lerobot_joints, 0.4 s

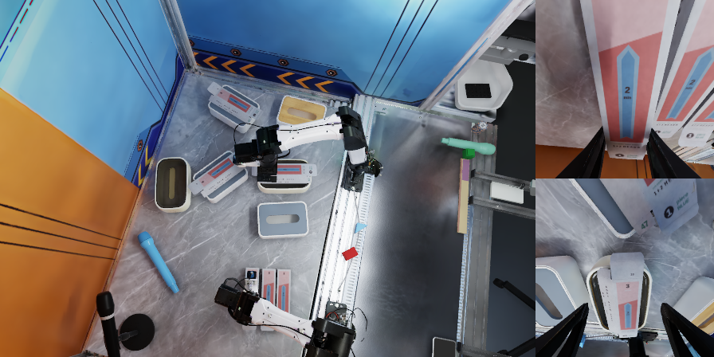R joints 20 108 95 -78 1 9, 331 -195 129, 0 -2 -100, 17 -98 2, 93. L joints -9 99 66 -59 -9 72, 292 290 55, 0 17 -99, -99 -16 -3, 48. Camera 250 190 1299, 6 -28 -96, -98 -20 0
{"right_j1.pos": 19.6, "right_j2.pos": 108.4, "right_j3.pos": 95.5, "right_j4.pos": -78.5, "right_j5.pos": 0.8, "right_j6.pos": 8.9, "right_grip.pos": 100, "left_j1.pos": -8.6, "left_j2.pos": 98.7, "left_j3.pos": 66.2, "left_j4.pos": -58.9, "left_j5.pos": -9.3, "left_j6.pos": 72.4, "left_grip.pos": 51}

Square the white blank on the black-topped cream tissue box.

{"right_j1.pos": 20.4, "right_j2.pos": 109.0, "right_j3.pos": 88.7, "right_j4.pos": -71.1, "right_j5.pos": 1.1, "right_j6.pos": 8.9, "right_grip.pos": 100, "left_j1.pos": -9.2, "left_j2.pos": 96.7, "left_j3.pos": 62.7, "left_j4.pos": -56.5, "left_j5.pos": -9.1, "left_j6.pos": 71.6, "left_grip.pos": 39}
